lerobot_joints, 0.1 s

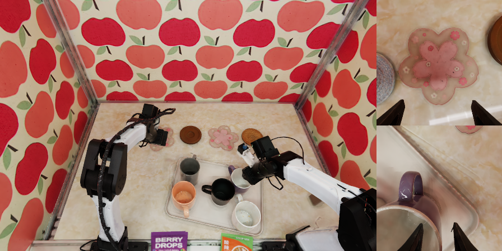R joints 22 79 47 -38 -4 -10, 269 -182 74, 30 18 -94, 54 -84 0, 41. L joints -11 110 78 -32 0 0, 449 212 65, 43 -9 -90, -19 -98 0, 84. Camera -129 82 879, 63 -2 -78, -1 -100 2
{"right_j1.pos": 22.0, "right_j2.pos": 79.0, "right_j3.pos": 47.5, "right_j4.pos": -37.9, "right_j5.pos": -3.8, "right_j6.pos": -9.6, "right_grip.pos": 44, "left_j1.pos": -11.4, "left_j2.pos": 110.4, "left_j3.pos": 78.1, "left_j4.pos": -31.6, "left_j5.pos": 0.0, "left_j6.pos": -0.3, "left_grip.pos": 91}

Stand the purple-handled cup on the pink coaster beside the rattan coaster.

{"right_j1.pos": 22.0, "right_j2.pos": 79.9, "right_j3.pos": 47.5, "right_j4.pos": -37.6, "right_j5.pos": -3.4, "right_j6.pos": -8.9, "right_grip.pos": 44, "left_j1.pos": -11.4, "left_j2.pos": 110.4, "left_j3.pos": 78.1, "left_j4.pos": -31.6, "left_j5.pos": 0.0, "left_j6.pos": -0.3, "left_grip.pos": 92}
